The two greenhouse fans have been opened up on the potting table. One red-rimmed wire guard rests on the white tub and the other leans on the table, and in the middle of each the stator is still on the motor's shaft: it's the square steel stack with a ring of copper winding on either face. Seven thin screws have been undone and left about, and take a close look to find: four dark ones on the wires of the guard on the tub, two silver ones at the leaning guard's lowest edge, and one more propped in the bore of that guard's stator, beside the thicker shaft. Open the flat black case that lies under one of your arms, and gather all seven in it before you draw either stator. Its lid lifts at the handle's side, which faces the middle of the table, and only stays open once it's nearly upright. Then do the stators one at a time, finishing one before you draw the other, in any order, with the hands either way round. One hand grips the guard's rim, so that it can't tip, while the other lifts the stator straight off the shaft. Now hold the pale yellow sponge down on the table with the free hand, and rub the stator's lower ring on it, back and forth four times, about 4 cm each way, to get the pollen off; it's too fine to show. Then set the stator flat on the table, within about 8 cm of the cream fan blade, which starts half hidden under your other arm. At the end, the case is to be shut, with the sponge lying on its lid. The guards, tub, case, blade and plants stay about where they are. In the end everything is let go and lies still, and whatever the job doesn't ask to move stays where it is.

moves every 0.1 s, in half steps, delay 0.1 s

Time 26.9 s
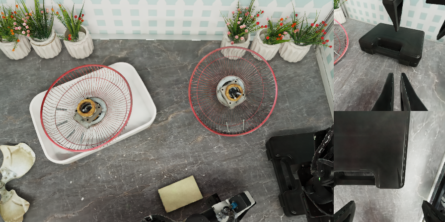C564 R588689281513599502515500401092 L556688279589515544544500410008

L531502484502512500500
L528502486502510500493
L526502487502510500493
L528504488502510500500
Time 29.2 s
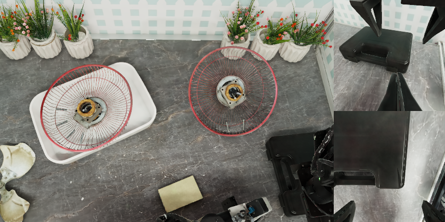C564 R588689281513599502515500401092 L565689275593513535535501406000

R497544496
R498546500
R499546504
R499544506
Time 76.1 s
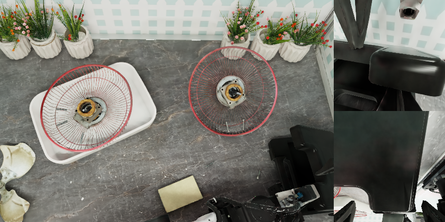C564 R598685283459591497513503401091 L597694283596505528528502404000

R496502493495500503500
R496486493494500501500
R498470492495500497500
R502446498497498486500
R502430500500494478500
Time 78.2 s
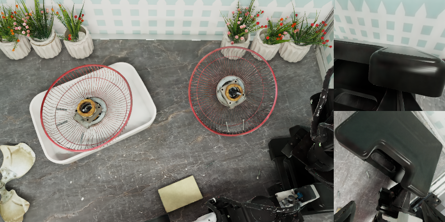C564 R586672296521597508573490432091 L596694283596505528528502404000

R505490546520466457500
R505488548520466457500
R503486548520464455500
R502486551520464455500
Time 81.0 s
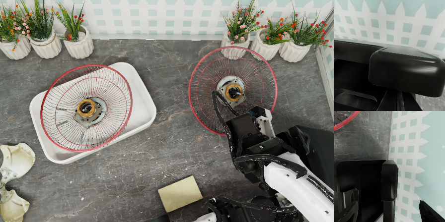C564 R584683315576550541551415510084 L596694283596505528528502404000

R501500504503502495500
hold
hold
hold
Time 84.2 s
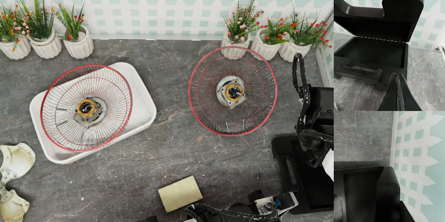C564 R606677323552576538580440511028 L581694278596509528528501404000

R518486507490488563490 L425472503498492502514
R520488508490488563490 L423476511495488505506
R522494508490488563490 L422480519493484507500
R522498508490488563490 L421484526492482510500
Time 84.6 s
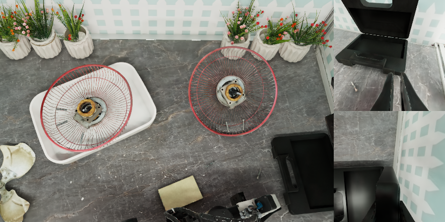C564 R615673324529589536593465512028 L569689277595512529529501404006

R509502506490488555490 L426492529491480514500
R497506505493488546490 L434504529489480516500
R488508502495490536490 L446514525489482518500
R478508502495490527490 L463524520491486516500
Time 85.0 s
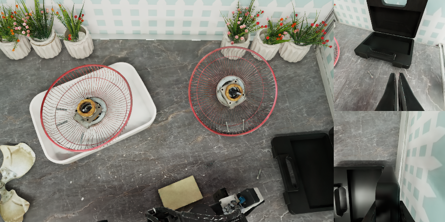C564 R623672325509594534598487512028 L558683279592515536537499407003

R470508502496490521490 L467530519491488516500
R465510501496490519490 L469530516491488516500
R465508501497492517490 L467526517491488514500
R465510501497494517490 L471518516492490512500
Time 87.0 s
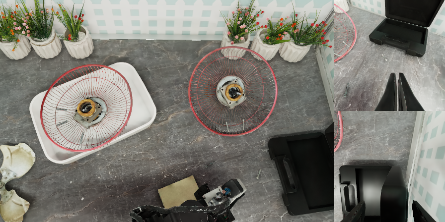C564 R619674325496595531599499517065 L548686283585528544547497412003

R500492500
R500492500
R500492498
R500492498
R500494498
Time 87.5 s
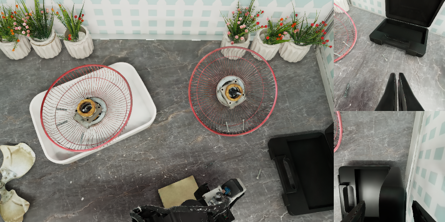C564 R620674326496595531599498517065 L548686283585528544547497412003

hold
hold
hold
hold
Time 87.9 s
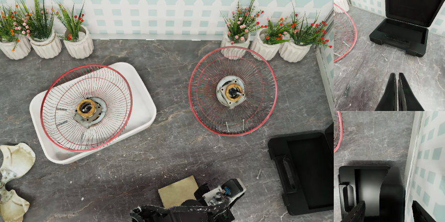C564 R620673326497595532599497517065 L548686283585528544547497412003

hold
R496486501 L475498507497496505505
R494470499 L450496514492490512505
R489446498498500500505 L429490520489484514500
R485434497496500503505 L423482525489480514500
R466442494495500503506 L421490526487480517500
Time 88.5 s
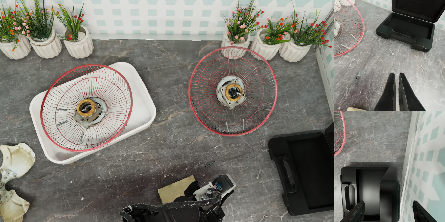C564 R620666326499594535598495517068 L540685286582533547551496414005

R449462492489500506500 L419506524483480520500
R425498494484502509500 L415514525482480522500
R414512497485502507500 L415514523480480522500
R415524503489504504500 L415512523480480520500
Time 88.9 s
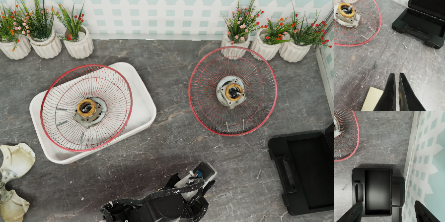C564 R613657327497593536598495519072 L528682290574541553560495420005

R419526502493506504500 L415512523480480520500
R427528510500508500489 L414516521480480520505
R434534519505510497489 L414516519478480521505
R438540527507510496485 L416516517478482521500
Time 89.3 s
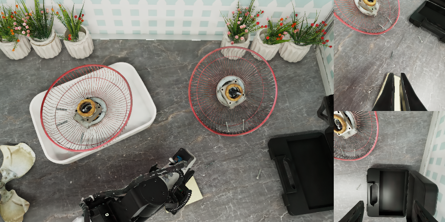C564 R599661327495594532598499520065 L515680295565550557569493428008

R441540532509510496491 L416514517477482519500
R442540538514510497489 L418510516477482517500
R442540538514510497493 L422504517476484515500
R440538538516510497491 L426498519478484513500
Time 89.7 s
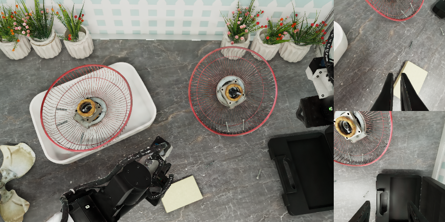C564 R588668329495594534598498520049 L501682300553561559578493438009

R441536540516510499494 L429490520478484511500
R441536540516510499491 L430490518478486511500
R441536540516510501494 L430490516478486511500
R438536539518510500491 L430492516477486509505
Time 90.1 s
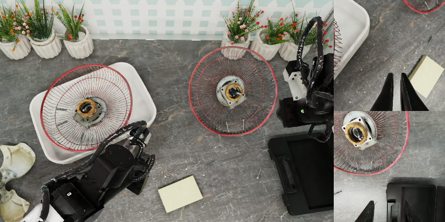C564 R577674333495592539598497519039 L489682305543570558585491448009

R436536539518510500494 L428492516477486509505
R436536539519510502491 L428492516477486509500
R437532541519510504494 L430490518477488507500
R441540540517510505492 L432494517477488507500
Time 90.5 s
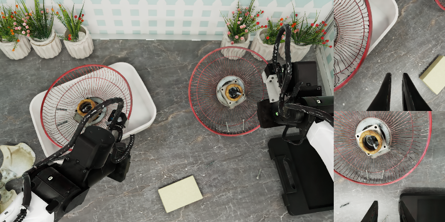C564 R566680336494590544598498518028 L476681310534577555591489459013

R440550538515508505494 L434498517477490509500
R452568534513508504494 L434506517475490509500
R463586530509508502500 L434510517473490507500
R480586524504508501500 L434510517473490507500
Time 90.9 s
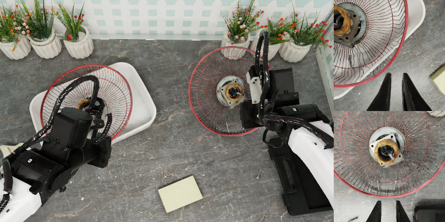C564 R558686339491586550598500518020 L464679315526582551595488470013

R488574523504508499500 L434508519473490505500
R494548522506506499500 L436510519473490505505
R493530518506506499500 L440512516473492505505
R494522513 L460514506478496504500
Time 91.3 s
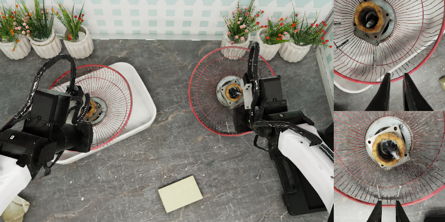C564 R556694341491586551599501516019 L451679320519587545598488482016

R495522507 L473524499482500503500
R496526503 L483530495484502503500
R496528501 L484532501486502501500
R498524500 L484532503488500500500
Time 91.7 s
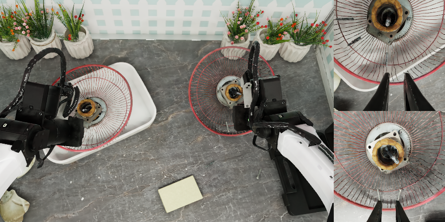C564 R556695342492584553599500515019 L446682322516590539598488487017

R500516500 L492522502490502500500
R500506502 L500520500492504502500
L504522499494504501500
L504524499494504501500
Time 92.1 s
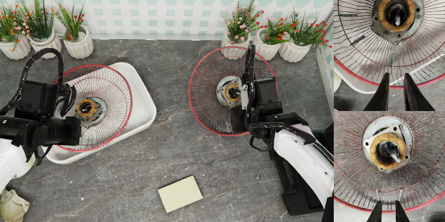C564 R556697342493585552599500514019 L444685322515592537599488489017

L504528499496504501500
L504534497494504499500
L503532495494504499500
L504524497494504501500
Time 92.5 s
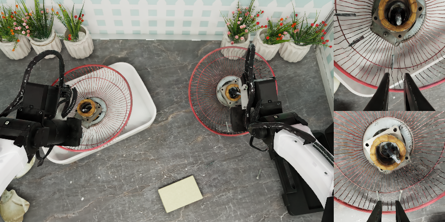C564 R556697342493585553599499514019 L444687323515592537599488488017

L504516497496504501500
L502514498496504501500
L504514497494504501500
L503514495494504501500
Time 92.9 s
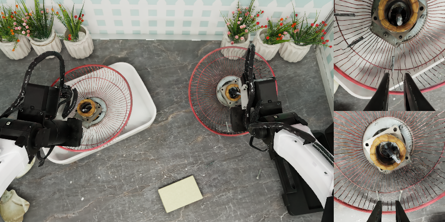C564 R556697342493585553599499514019 L444688323515591537599488488017

L503512495494504501500
L501506496
L501502496
L501500496
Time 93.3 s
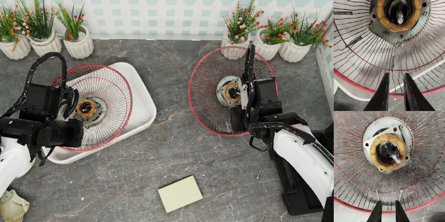C564 R556697342493585553599499514019 L444690323515592536599489487017

hold
hold
hold
hold
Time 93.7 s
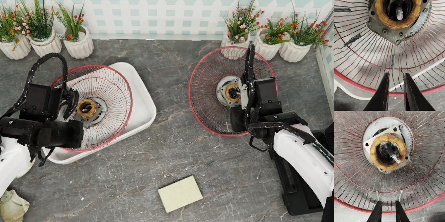C564 R556697342493585553599499514019 L444690322516593534598488487017

L501498504
L501498504
L501496504
L501496504
L501496504
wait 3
R506500501496506499500
R513500502489512498500
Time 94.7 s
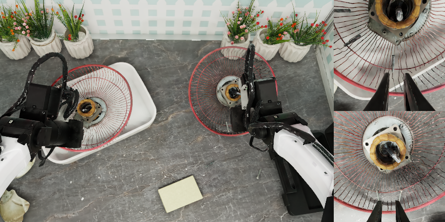C564 R556697342493585552599499514019 L444690322516593534598488487017

R521498504484524499500
R529488511479534498500
R536490509477540498500
R544496504475544497500
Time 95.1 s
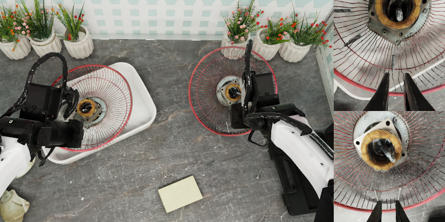C564 R557698343498589545600500505019 L444690322516593534598488487017

R540524494477538496500
R537544493481532496500
R531556492489522496500 L500514500504498499500
R524558499495516497500 L502530500508496498500
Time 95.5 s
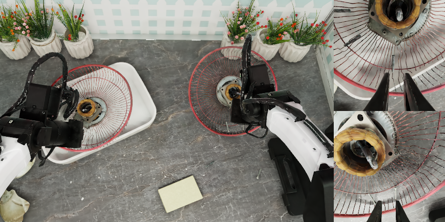C564 R559703343504594534600499491019 L444690322516593535598488487017

R521552504502510498500 L502548498506496499500
R518548511504508499500 L499556494
R517536515506508499500 L496542503506496499500
R516526517508508498500 L497538505506496499500
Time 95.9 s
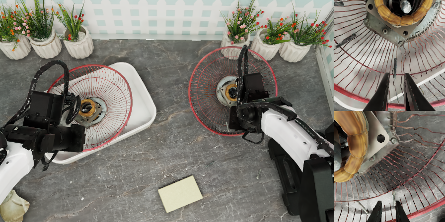C564 R560712341506595530599497489019 L444696322516592536598488487017

R516512517508508498500 L496530501
R515506513506506499500 L498522498
R516506511504506499500 L497514496
R516506509504506499500 L497514495
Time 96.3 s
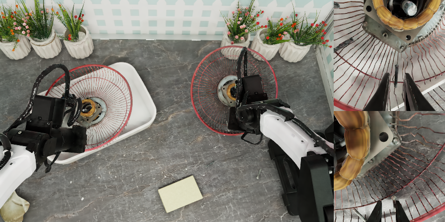C564 R560714342506595532599498488019 L444698323517590539598487487017

R516506507504506499500 L496516491
R516506507504506499500 L496516489
R515506505 L496514491
R513506502 L497508495
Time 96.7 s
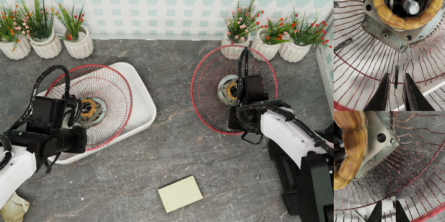C564 R561714343506594534599498487019 L444699323517590539598487488017

R510506498 L499508494
R507506496 L499506494
R505506495498502498482 L499506494496500501483
R505506495498502498482 L498506492496500501483
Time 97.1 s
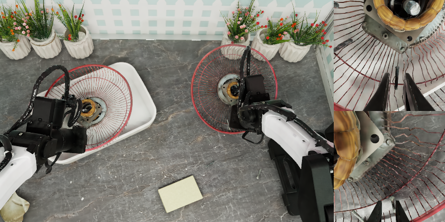C564 R562714343506594534599499486013 L444699323516590540598487488011

R503504495498500498495 L498506492496500501495
R501502496 L498506492
R501500494 L498506492
R499500494 L498506492
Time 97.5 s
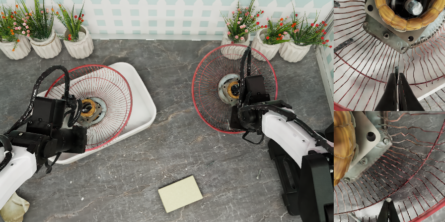C564 R562714343507594535599498486002 L444699323516590540599488488003

R499488494 L500492492
R499474494 L500480492
R499450494 L498456492
R499428494 L499432496
R498416498 L500420502
R496410503 L502412512508500498498
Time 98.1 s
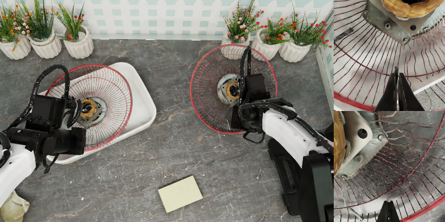C564 R563713342508595531599497485002 L443698320515593534599488489003

R495420503 L501426516512500498498
R495432503507498503499 L501440516514500499498
R495442503507498503499 L503452516514500499498
R493446505509498502499 L503454518516502497498
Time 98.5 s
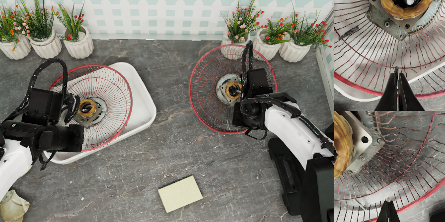C564 R563709342508595529599496485002 L443694320515594532599488490003

R492444510509498502499 L504452522518502497498
R492444512511498502499 L505450524518502497498
R492448512511498502499 L505456524516500497498
R493466505507498503499 L504468520512500498498
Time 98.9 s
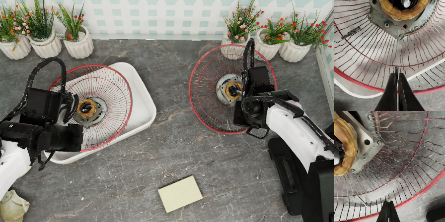C564 R563705342508595531599496485002 L443690320515593534599488489003

R494490501 L502488510506500499498
R498506498 L501498504
R497510496
R498508500
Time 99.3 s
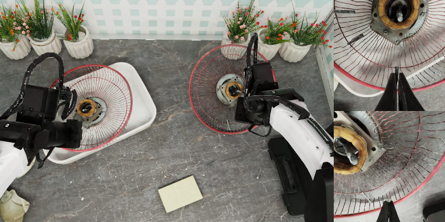C564 R563701343508594534599497485002 L444688322516591537599488489003

R496508501
R496508501
R498508500
R498508500
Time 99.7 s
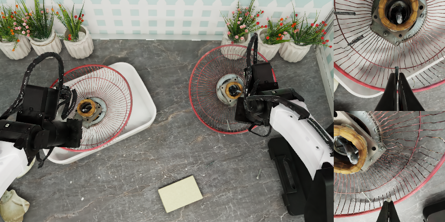C564 R563701343507594533599498485002 L444687322516591538599488489003

R500508500
R498508500
R500506502
R500506500
hold
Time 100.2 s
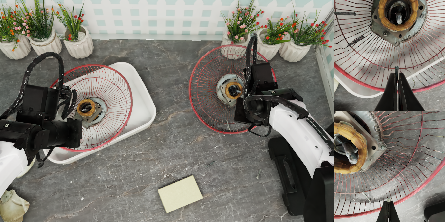C564 R563702342507594533599498485002 L444687322516591538599488489003

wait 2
R500484502 L502488498
R500468500 L505474497
R508446490 L524464485500504502498
R518434476 L544456475502506502498
